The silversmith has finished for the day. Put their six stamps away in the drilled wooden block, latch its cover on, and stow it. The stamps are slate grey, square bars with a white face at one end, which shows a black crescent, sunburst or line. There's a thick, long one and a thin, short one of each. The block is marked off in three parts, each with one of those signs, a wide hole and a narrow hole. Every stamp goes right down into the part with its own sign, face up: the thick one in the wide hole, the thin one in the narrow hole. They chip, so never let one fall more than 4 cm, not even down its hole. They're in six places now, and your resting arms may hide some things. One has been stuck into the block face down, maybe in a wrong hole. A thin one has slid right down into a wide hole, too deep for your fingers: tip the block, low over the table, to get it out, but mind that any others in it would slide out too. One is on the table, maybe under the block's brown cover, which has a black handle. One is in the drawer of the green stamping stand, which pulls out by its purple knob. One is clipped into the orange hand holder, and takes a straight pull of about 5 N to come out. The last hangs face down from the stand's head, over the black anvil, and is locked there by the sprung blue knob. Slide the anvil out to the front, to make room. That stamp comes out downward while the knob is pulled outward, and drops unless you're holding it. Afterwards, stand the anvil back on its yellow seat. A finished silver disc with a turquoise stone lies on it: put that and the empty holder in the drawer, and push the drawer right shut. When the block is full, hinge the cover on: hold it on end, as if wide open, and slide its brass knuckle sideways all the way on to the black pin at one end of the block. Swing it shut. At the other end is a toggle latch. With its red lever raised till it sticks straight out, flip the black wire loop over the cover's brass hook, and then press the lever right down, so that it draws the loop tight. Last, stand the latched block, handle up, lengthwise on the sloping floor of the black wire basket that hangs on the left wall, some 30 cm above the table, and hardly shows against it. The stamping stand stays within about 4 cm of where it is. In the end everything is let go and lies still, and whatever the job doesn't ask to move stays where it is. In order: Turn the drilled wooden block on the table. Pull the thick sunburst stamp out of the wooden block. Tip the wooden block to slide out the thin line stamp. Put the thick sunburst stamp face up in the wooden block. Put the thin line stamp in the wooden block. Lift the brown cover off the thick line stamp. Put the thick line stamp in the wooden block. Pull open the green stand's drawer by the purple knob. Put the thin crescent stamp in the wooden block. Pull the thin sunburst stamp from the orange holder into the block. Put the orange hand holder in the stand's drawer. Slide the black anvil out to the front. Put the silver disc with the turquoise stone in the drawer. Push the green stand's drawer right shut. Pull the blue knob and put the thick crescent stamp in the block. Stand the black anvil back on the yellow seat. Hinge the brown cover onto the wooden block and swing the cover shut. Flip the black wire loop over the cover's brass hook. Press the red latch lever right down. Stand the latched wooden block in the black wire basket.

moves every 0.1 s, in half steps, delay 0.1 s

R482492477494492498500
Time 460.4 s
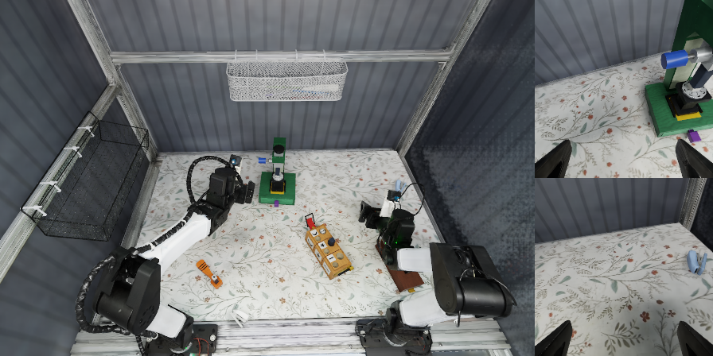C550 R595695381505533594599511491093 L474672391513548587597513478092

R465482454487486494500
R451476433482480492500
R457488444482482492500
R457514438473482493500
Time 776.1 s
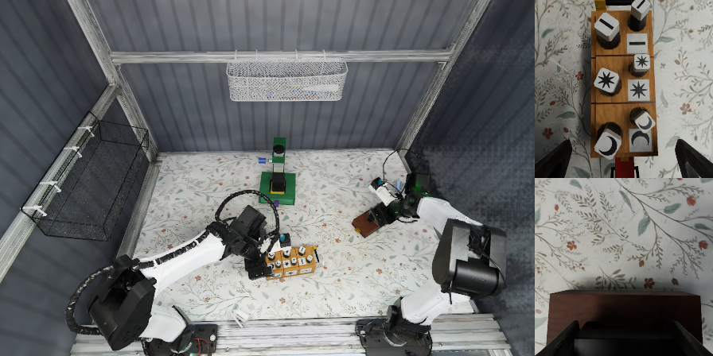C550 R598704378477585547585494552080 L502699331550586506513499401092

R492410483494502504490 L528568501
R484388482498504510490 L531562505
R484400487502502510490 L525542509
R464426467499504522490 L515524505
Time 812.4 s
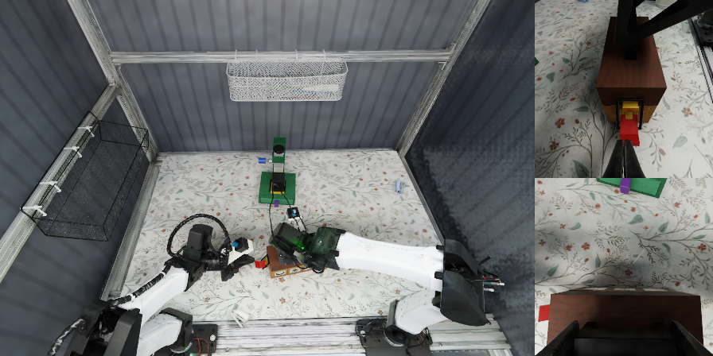C550 R519689338489584553598499520080 L488699331585549519521501402000

R509514500494502499490 L478510486496504509500
R509514500494502499490 L478508486496502509500
R509516500494502499490 L477510488496502509500
R509514500494502499490 L483508488495502507500
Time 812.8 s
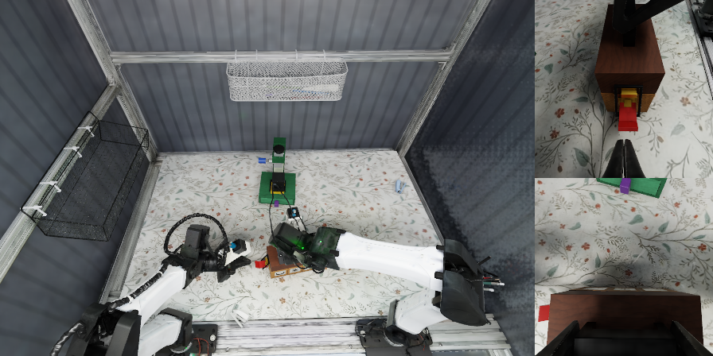C550 R519689338489584553598499520080 L485701330583553518520501402000

R509514500494502499490 L489506491496502505500
R509514500494502499490 L493504491
R509514500494502499490 L494504493
R509514500494502499490 L493502495
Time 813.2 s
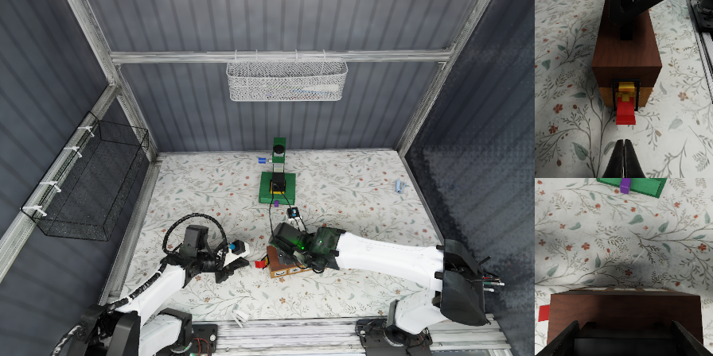C550 R519689338489584553598499520080 L484701329582555517520500402000

R509516500494502499490 L495500496
R509514500494502499490 L497500497
R509514500494502499490
R509514500494502499490
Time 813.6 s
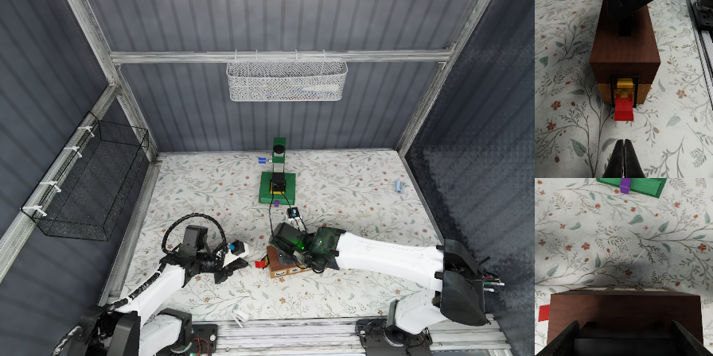C550 R519689338489584553598499520080 L483702328582556516520499402000

R509514500494502499490
R509514500494502499490
R509514500494502499490
R509514500494502499490
R509514500494502499490
R509514500494502499490 L524506504501500503500
R509514500494502499490 L548510505499502506500
R509514500494502499490 L559520510500502511500
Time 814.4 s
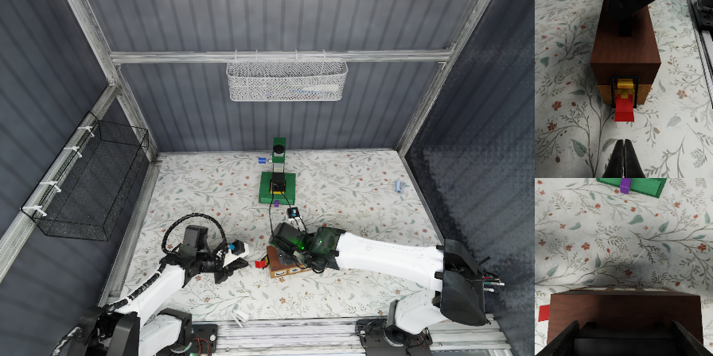C550 R519689338489584553598499520080 L484701328582556515519500402000

R509514500494502499490 L554526517497496512500
R509514500494502499490 L529532528500490509500
R509514500494502499490 L511534529505488504500
R503516497 L516534524507494499500
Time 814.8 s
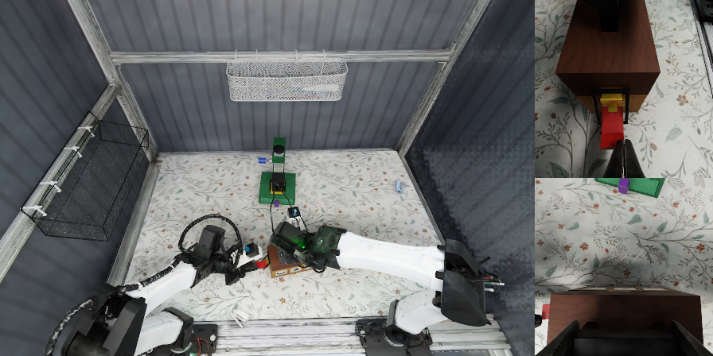C550 R520689339490585552598499520080 L491706328578561512517497402000

R503514497 L519542512507498499500
R503514497 L526542505
R503514497 L531538505
R503514497 L533526505
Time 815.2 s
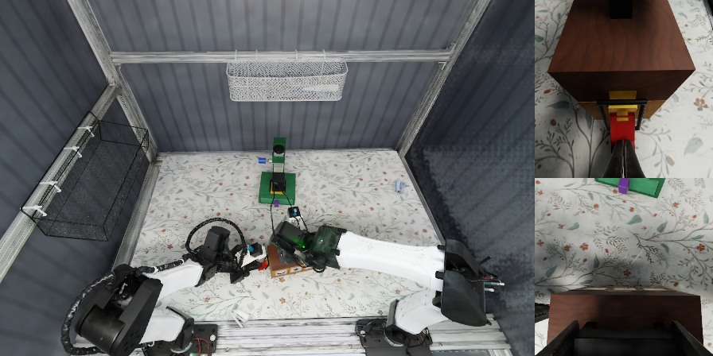C550 R520689339490585552598499520080 L494711331579560514517500401000

R503514497 L531522505
R503514497 L520514504
R503514497 L513508506
R496508494498500499490 L488482503
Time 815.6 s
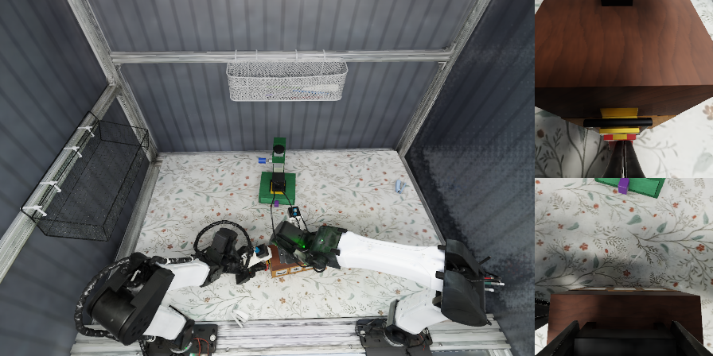C550 R520689339490585552598499521080 L497714331578562514518499402000

R491502492500498500490 L463462499503498497500
R491500492 L460460496
R491500492502498501514 L450458485
R491500492502498501514 L447468471493506501500
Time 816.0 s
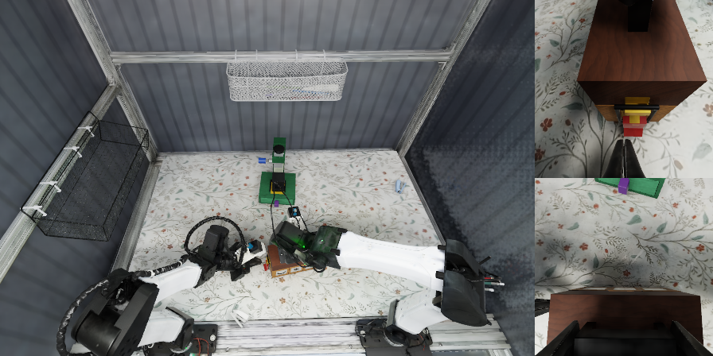C550 R520689339490584552598499521080 L493709333578559519522503402000

R492500492500500500513 L454474469492506503500
R479470489504502511500 L473488471493508501500
R479452484504502515500 L494504469490510502500
R480442480504502515500 L500510474491508500500
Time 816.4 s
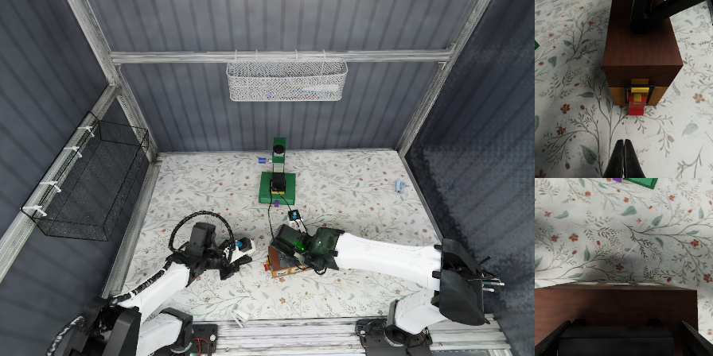C550 R522691337495586551597493522093 L486702332578559521523504403000

R477442488505504519500 L503506484494506499500
R472436490508504523500 L505502489496504498500
R466430494510506528500 L506500492
R463428495509506530500 L505500493
